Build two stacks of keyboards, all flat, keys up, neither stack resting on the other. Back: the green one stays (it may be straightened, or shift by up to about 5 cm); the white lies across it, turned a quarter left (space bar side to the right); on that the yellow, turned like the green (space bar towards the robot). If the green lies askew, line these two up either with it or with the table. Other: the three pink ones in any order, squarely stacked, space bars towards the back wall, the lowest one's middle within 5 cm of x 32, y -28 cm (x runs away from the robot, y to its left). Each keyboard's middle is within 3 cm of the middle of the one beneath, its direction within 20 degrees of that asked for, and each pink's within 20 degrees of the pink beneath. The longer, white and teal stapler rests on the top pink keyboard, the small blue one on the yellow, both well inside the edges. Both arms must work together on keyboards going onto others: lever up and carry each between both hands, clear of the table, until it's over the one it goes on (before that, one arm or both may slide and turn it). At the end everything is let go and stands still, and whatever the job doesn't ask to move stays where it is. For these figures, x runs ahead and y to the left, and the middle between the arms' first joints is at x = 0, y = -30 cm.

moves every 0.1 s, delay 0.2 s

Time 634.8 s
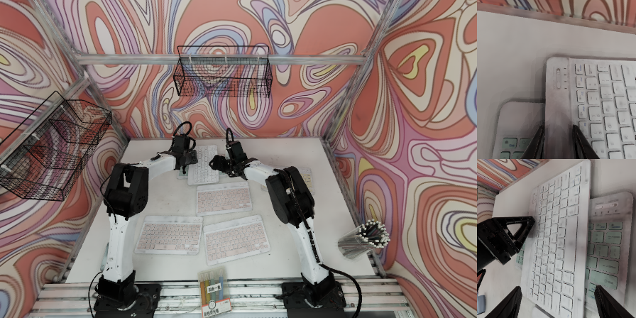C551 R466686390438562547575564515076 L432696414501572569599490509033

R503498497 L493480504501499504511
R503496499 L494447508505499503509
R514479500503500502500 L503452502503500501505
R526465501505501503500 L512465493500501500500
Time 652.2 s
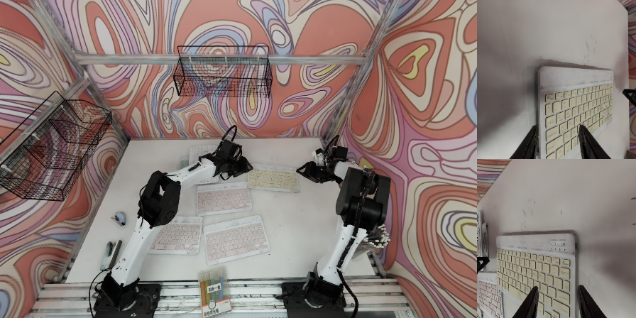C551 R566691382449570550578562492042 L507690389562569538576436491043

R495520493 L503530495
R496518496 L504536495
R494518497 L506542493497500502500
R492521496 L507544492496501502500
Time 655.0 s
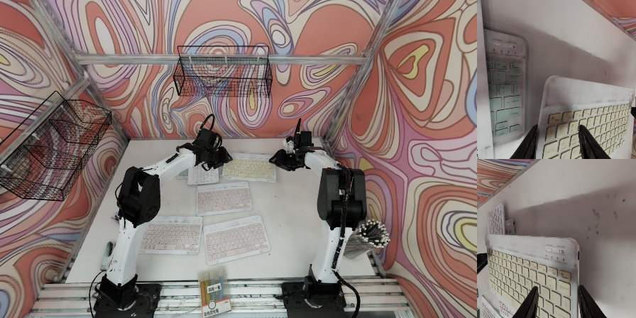C551 R532680390448572545580560497042 L480681396550574545582442505042

R438488519503497505500 L478474503507508491500
R438488518503497505500 L478476501506508492500
R438488517503497504500 L478478501506508492500
R437487518502497504500 L478480501505508493500
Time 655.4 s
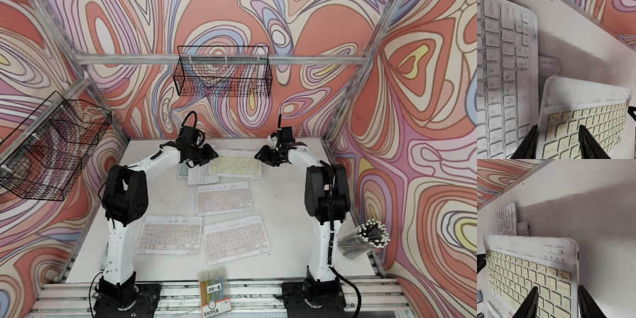C551 R515680396446572543580560499042 L463680400548573548581442507042

R437487516502497504500 L477488502503508493500
R437487514501497504500 L478496503502508493500
R437488512501499506500 L478494502502508493500
R438489512500501507500 L478492503502508494500
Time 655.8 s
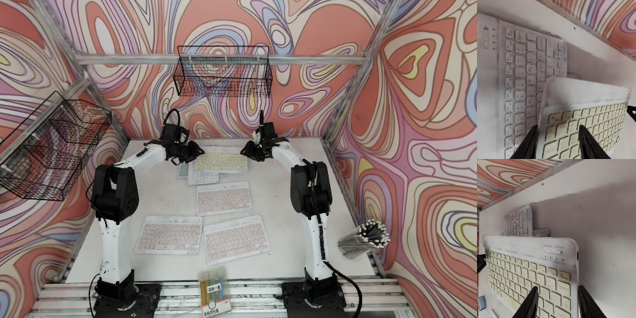C551 R498679402444571543579561503042 L446679405547572551580441509042

R441489511500504509500 L481492502501508494500
R445488511500507511500 L484494502501508494500
R454491509500508511500 L493508497498509494500
R460493510502508510500 L499523492495509494500
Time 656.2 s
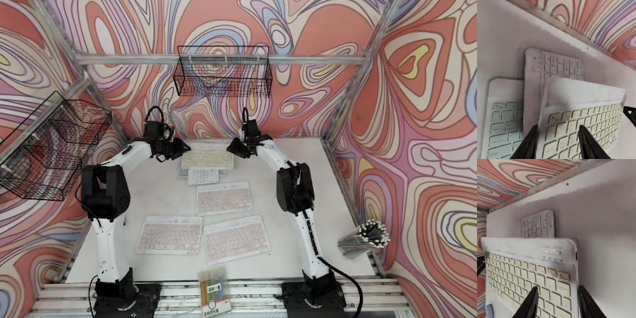C551 R482679407442569543577563502042 L430676409545570555580441509042

R474507509502506508500 L509538488494509494500
R484519507503504506500 L516545487494509493500
R491519506504502505500 L520543487495509493500
R493518506504501505500 L520539490497509493500
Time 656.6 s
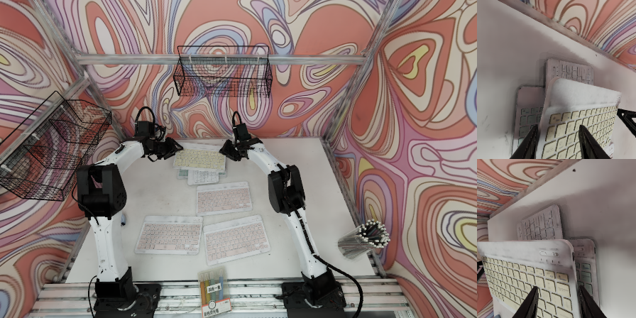C551 R474685408442569543575566494042 L421680410545571554580441510042

R494511508505500505500 L517532493499508494500
R495507509506500505500 L514526494500507494500
R499505508506500505500 L511523495500507494500
R504506508505500505500 L507522494500506494500
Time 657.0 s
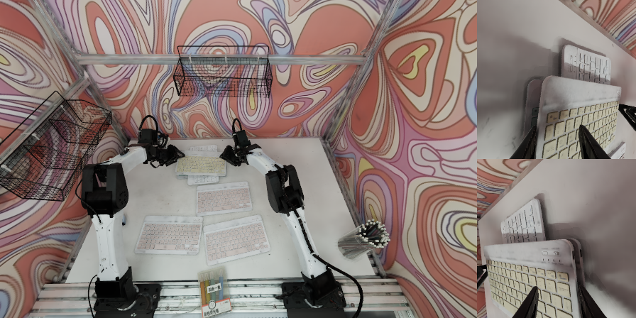C551 R474693407443570543575566492042 L422690408547572551580441510042

R511501507504501504500 L501515493499506495500
R518495506503501502500 L497509491498505496500
R522492504 L492503491498505496500
R526488503 L490500491498504497500
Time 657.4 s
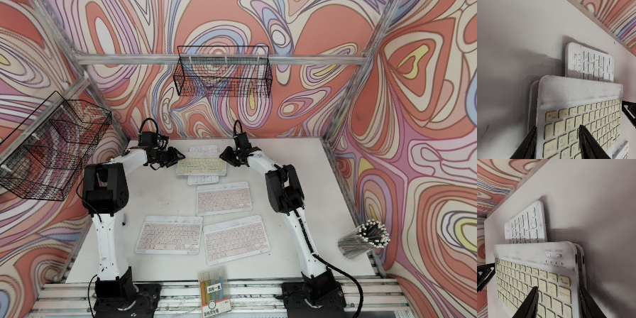C551 R473694408439565544572570496042 L421692408549570551579439507042

R527479503500503498500 L493490492498504497500
R525469504501503498500 L497481492498504497500
R518465504502503499500 L502482493498504497500
R511465505504502500500 L505487492498504497500
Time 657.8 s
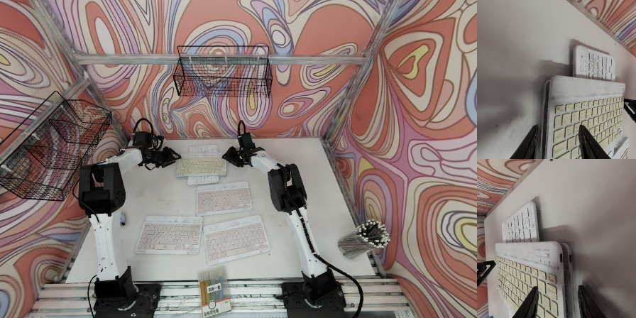C551 R478695408439566543572570495042 L416691407550570550578438507042

R507466506505502501500 L506492491498503497500
R506469507506502501500 L506493492499503498500
R505469508506502501500 L505492494500503498500
R505468508507502501500 L505492494500503498500
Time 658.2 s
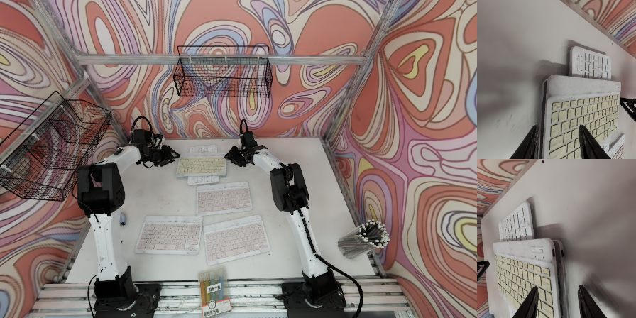C551 R480694407440568541573568493042 L416689407551571549578438507042

R505471508506502501500 L505492495500502498500
R505479507505502501500 L503493496
R505493505503502500500 L502496498
R503504503 L501502498
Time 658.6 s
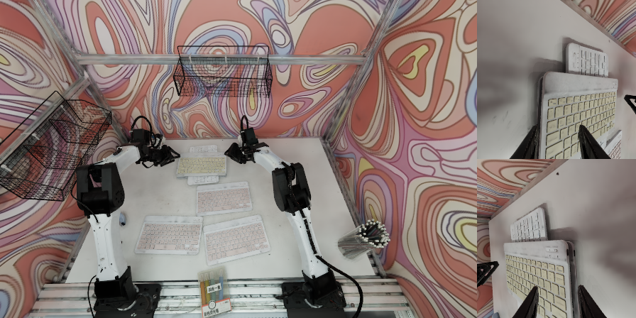C551 R480687408439566544572570496042 L417687406553570548578437506042

R501509501 L500506497
R500510499 L500506498
R499509499 L500505499
R499509498 L500503500
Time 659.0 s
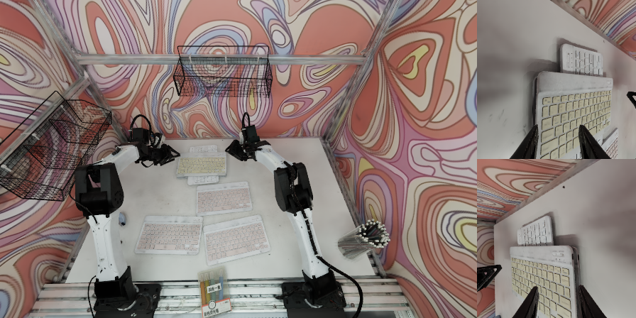C551 R481684410440564547572570496042 L417686406554569548577437505042

R499509498 L500502500
R499509498 L500503500
R499508498 L500502501
R499508498 L500502501
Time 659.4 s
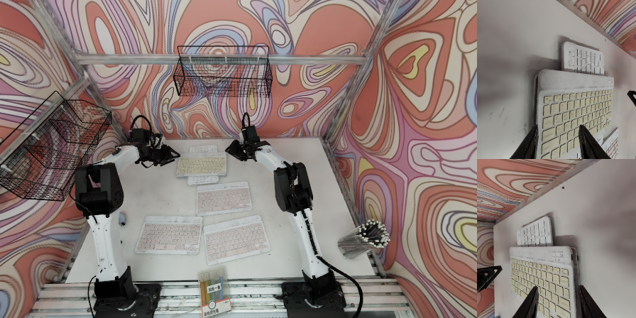C551 R482684410440564547572570497042 L417687405554569548577436506042

R499507498
R500506499
R500505499
R500505500
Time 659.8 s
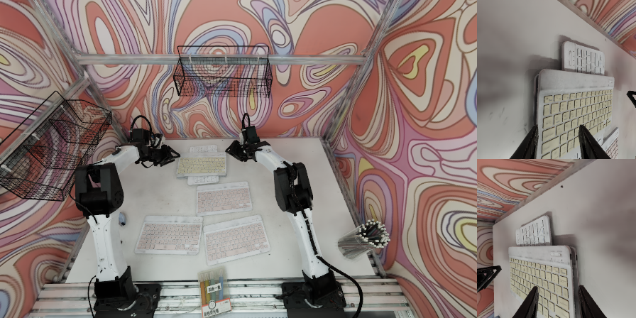C551 R482685410440565547572570496042 L417687405554569548577436506042

R500505499
R500505500
R500503500
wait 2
R499498500
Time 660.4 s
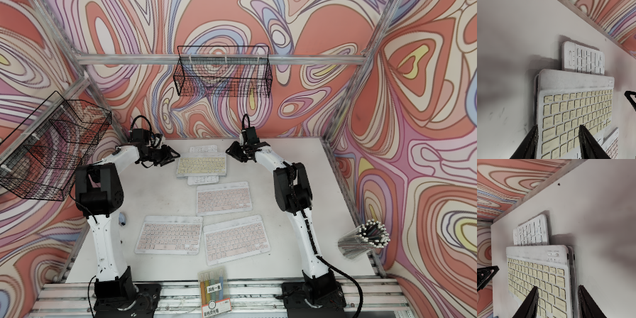C551 R482686409440565547572569496042 L417687405554569548577436506042

R499498500
R500498500
R500498500
R500498500
R499498500
hold
R499484496505493499500 L493489491500497503500
R499469491509487497500 L487476482501493505500
R498467483514477493500 L476475464498487509500
R497465476518469490500 L467468455498483512500
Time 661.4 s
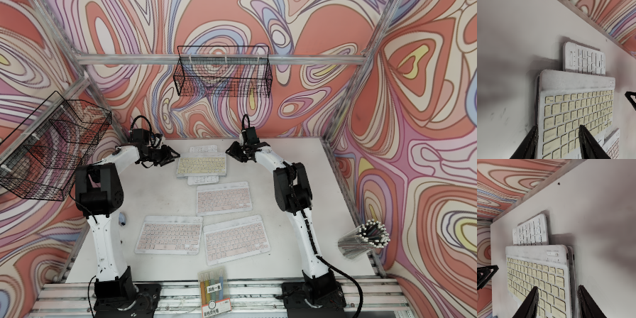C551 R482687409440565546573569498042 L417688404553571548578437507042

R497473472519463488500 L459469452499479514508
R498484470518460486500 L455478451497478515508
R499488468518459486506 L455488449495477515508
R500490466518458486506 L455493447493477515500
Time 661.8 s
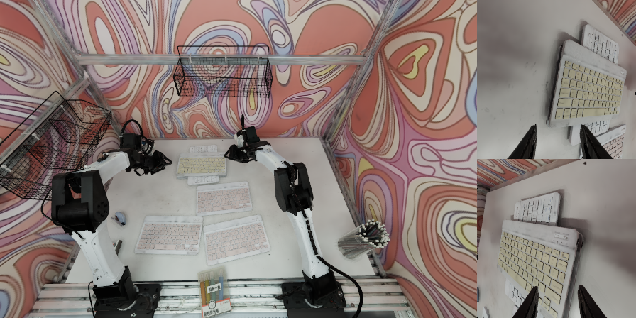C551 R480686403435567536576560525042 L409682389537578550582447522047

R501496463516458485506 L455495444493476516506
R500498460516457485500 L455494443493476516505
R499501460515457485500 L455495440492476516507
R499507457513457484500 L455497438491476516500
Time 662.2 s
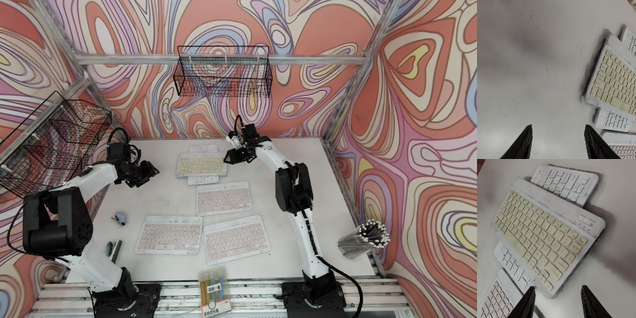C551 R481684395434572523567541562049 L396681372515585551582461542055

R497511455512457484505 L455500436490476516506
R498513454512457483505 L456502434490477516500
R502508453513457482505 L456503433490477516506
R505501454514458482500 L457503432489477517505
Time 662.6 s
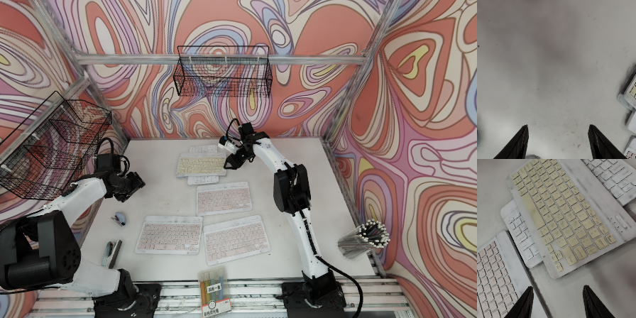C551 R480683386438578510541521589053 L384680355492589546575475562063

R506501460512463484500 L463504441490480515505
R506498466511469487500 L468504449491483513500
R508514474505479490500 L479518464491489508500
R509529481499487493500 L488532475491493505500
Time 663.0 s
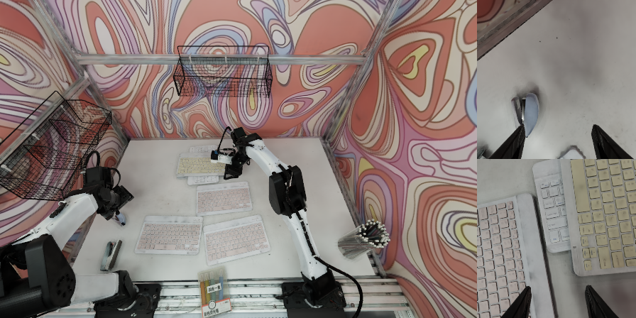C551 R479688376449586499506504600057 L372681338471589535563491577069

R507520489499493496500 L494527485493496503500
R503509494499496498500 L495516492496497502500
R503505494498498498500 L495501497500498503500
R503503493497498499500 L495498497500498503500
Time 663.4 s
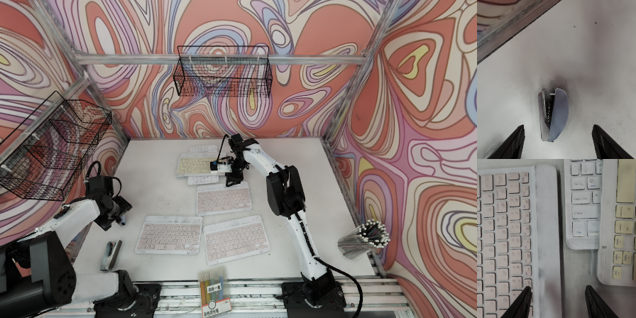C551 R481694372455589495493502600057 L369690331466591525559500581070

R503503492497499499500 L496499495
R503503492497499499500 L497499494
R503503492497499498500 L498500494
R502500494 L499500495
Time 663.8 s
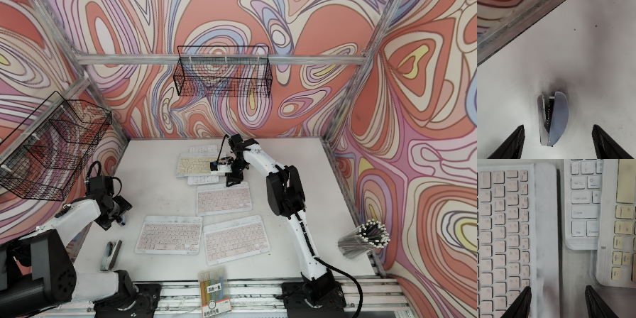C551 R481695372455589495492501600057 L368690331464590526558500581070

R501499495 L500500496
R501499496 L500499497
R500499498 L500499498
L501500498
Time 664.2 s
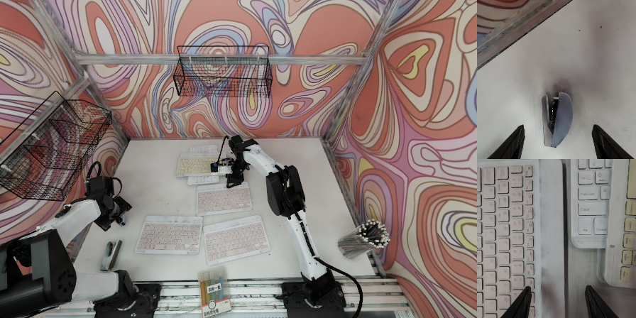C551 R482696371456590493491503600057 L368690331463590525557501582070

hold
R499498501
R499498501
R498498501
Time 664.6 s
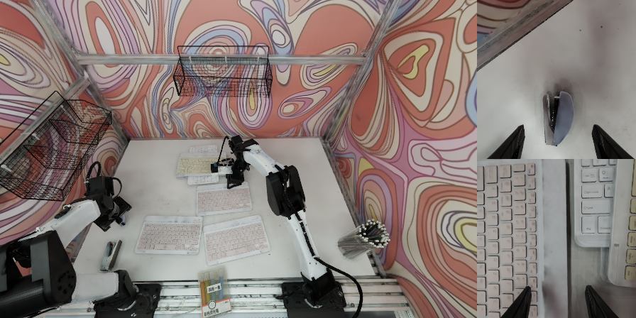C551 R482696370457590493491504600057 L368690330463590524557501582070

R498498501
R499498501
hold
hold
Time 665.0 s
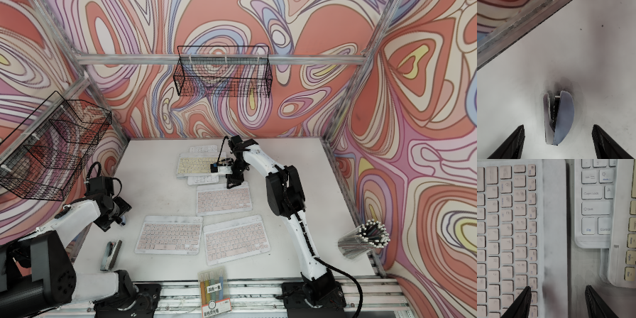C551 R482695370457590493491504600057 L368690330463590524557501582070

hold
R500505500500499501500 L498506502501498500500
R500510499500498501500 L496513503501496499500
R500514499 L495520504501497500500
R500519499 L496524505
R500521498 L497524505
R500522499 L497521507
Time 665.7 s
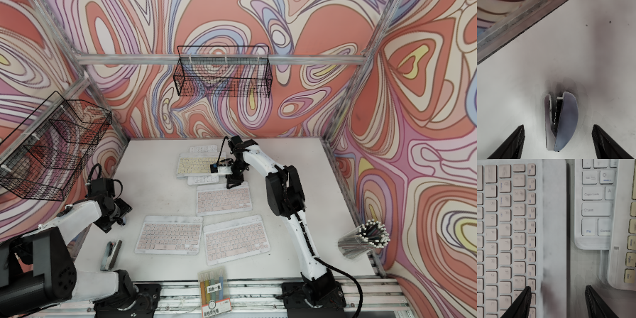C551 R481696370457590493490503599057 L368693329463590523555502583070

R500524499499499500494 L496516509503499501494
R500525499499499500494 L496513509503499501494
R500522499498499500488 L496507508503499501488
R501520499498500499488 L497502506502499501488
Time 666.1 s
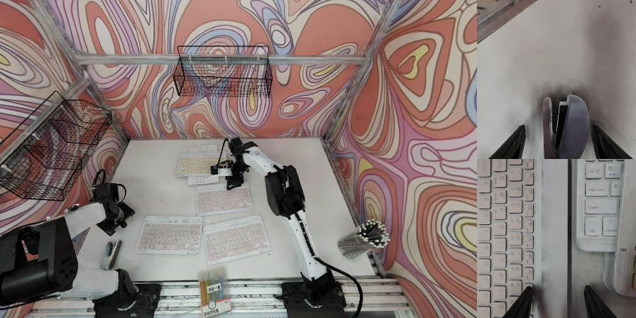C551 R481699370456590493489502599053 L368700329463590522555502583067

R502521499498500499488 L498499504501500500488
R502522499499500499488 L498497503500500500488
R502520499499500499488 L498497503500500500488
R503519499499500498488 L498498504500500500488
